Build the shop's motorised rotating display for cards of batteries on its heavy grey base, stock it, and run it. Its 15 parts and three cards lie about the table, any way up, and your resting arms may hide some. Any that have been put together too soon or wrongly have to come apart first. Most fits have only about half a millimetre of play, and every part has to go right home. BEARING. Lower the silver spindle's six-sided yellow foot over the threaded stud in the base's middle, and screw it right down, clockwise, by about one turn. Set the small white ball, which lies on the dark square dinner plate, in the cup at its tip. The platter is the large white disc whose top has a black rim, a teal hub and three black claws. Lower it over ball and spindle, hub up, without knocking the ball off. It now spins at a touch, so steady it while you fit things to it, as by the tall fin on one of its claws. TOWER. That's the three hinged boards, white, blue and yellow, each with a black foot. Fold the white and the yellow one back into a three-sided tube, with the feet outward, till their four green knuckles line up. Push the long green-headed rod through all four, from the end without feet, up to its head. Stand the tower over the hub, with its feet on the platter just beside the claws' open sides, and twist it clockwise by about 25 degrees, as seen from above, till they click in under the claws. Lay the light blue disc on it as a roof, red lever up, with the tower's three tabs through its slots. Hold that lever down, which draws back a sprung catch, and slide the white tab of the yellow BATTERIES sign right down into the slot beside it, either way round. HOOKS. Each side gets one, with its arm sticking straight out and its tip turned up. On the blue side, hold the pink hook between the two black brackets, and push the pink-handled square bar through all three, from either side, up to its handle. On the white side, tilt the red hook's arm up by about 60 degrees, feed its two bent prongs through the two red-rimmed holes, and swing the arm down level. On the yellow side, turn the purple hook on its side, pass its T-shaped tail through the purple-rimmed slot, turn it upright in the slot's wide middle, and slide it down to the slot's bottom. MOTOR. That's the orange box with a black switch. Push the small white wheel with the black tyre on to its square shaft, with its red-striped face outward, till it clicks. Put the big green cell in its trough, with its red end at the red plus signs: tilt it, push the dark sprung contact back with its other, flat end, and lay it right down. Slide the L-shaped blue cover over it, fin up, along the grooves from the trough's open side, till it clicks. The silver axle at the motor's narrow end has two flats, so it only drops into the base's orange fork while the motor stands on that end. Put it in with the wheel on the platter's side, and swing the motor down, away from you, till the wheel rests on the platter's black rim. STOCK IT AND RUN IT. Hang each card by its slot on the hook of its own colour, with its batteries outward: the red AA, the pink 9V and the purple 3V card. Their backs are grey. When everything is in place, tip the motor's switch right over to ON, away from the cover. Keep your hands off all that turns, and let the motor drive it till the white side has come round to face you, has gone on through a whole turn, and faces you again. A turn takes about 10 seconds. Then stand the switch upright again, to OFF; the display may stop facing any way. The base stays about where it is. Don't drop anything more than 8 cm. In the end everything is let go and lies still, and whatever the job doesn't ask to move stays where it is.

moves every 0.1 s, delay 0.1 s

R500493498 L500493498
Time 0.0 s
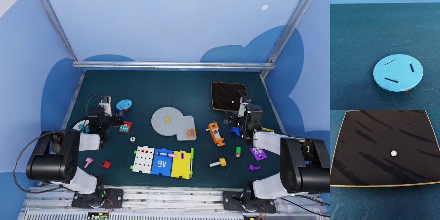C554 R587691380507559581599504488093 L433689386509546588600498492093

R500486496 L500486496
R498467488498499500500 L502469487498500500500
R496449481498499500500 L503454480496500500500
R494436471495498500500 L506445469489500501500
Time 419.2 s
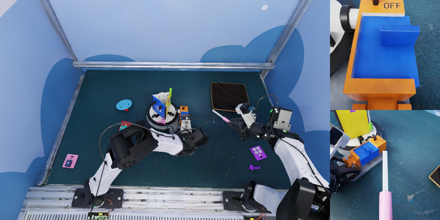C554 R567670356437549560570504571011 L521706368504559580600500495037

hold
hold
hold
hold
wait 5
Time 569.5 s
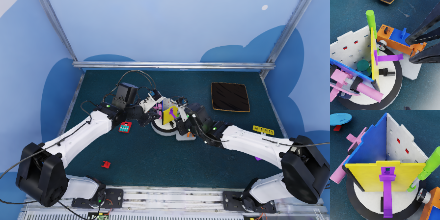C554 R512675364457562566585503552025 L490665364566566535547500411029

R530502494491515502511 L507521482510501483500
R546502489487523504511 L511523479515501474500
R564501483482531506517 L515513483516502473500
R573502479479537508511 L518496493517502475500
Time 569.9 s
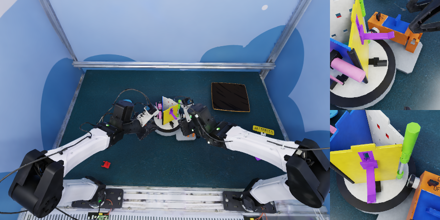C554 R520676362465567566591508540038 L488680356572559538548497412029

R579510476475540508516 L518474505517502480500
R581519472472542507511 L514474507513502486500
R582526469471542506516 L510481504508502492500
R580529466471541507511 L507490501504502495500
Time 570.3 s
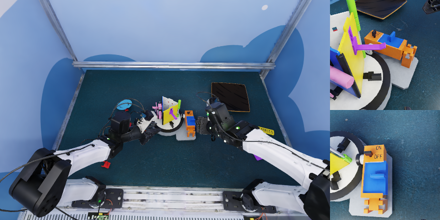C554 R543676358484577562598522499059 L491677356580541544548500412029

R577529463471540508515 L505497498501502497500
R573527462471539509510 L505500497
R568527462472537510509 L504502497
R564528462473536511505 L502502498
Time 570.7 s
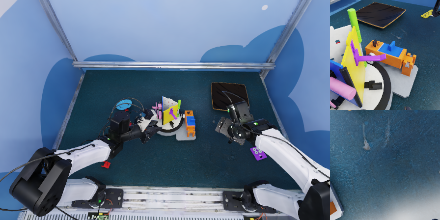C554 R571684350502590544584522451077 L492675356582537544547501412029

R560532463473535511500
R557535463473534512500
R550534466475531511500
R546530471479528511500
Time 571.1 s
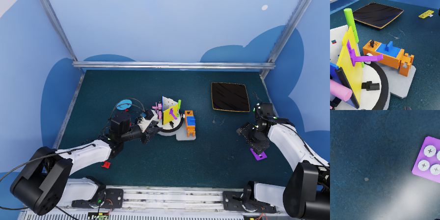C554 R594695340507598518553512416080 L493675355582537543546500411029

R531519480485520509500
R520509489491514507500
R508500496496507504500
R500496498498503503500
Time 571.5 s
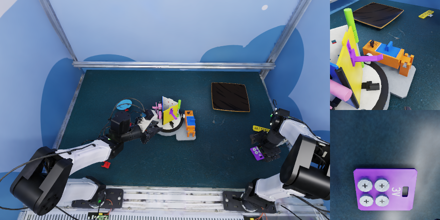C554 R606703334502600501531501405080 L493675355582537543546500411029

R496495498498501503500
R496495498498501503500
R496495497498500503500
R495496497498500503500
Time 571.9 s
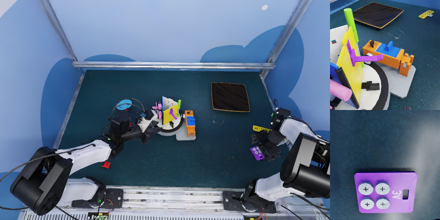C554 R607703334502600501530501405080 L493675355582537543546500411029

R495497496498501503500
R496498497
R498499497
hold
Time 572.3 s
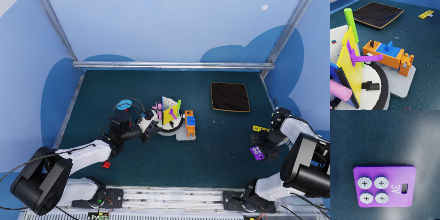C554 R606702333499600500530500405080 L493675355582537543546500411029

hold
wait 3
R500503502501499499500
R500506503
R499512503
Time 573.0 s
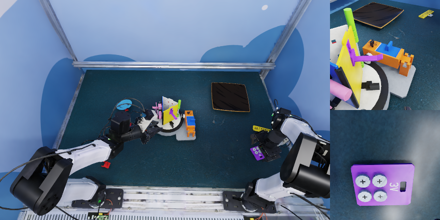C554 R606702333499600500530500404080 L493675355582537543546500411029

R499517501
R498519499
R498517499
R499514500
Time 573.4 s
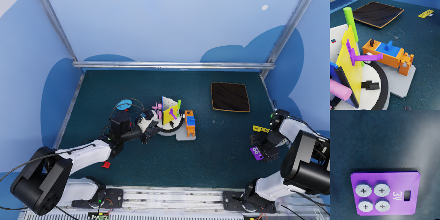C554 R606705334499600500529500404080 L493676355582537543546500411029

R499514500
R498514498
R498513497
R498512497
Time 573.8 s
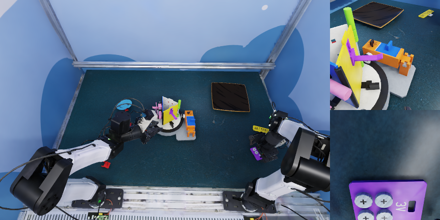C554 R606708334499600501529501404080 L493676355582537543546500411029

R498511498
R498509497
R497507497
R497506497
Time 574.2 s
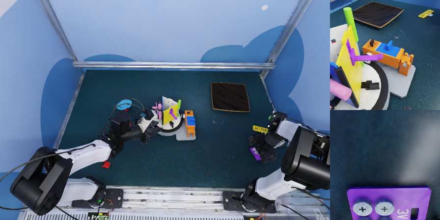C554 R606710335499600501529501404080 L493676355582537543546500411029

R497506496
R497506496
R497505496
R498504497
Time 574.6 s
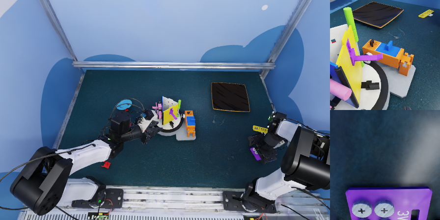C554 R606710334499600501529501404080 L493676355582537543546500411029

R498504496
R498503496
R498503496
R498504496
R498504496
R498503496
R498503496
R498504496
R498503496499499501495
R498503496499499501495
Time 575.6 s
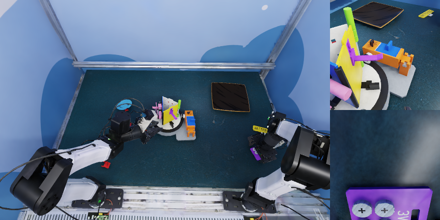C554 R606710334500600501530501405080 L493676355582537543546500411029

R498503497
R498503497
R498503497
R498503497
R497503497499500501495
R498503497499500501495
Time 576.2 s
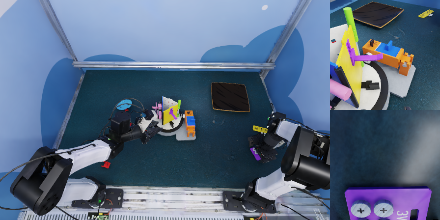C554 R606710334500600501530500405076 L493676355582537543546500411029

R498503497499500501490
R498503497499499501490
R498503497499500501490
R498502497499500501490
